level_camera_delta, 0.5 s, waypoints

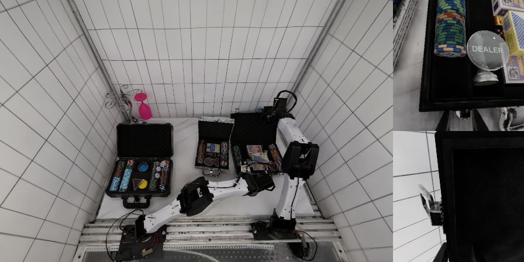R 409 701 728, -5 62 78, 2 78 -62, 25. L 264 851 380, 13 73 67, 98 -21 3, 23. Camera 888, -1 77 64, 100 1 0

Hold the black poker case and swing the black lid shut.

R502494504503501499488 L505503501499501498487
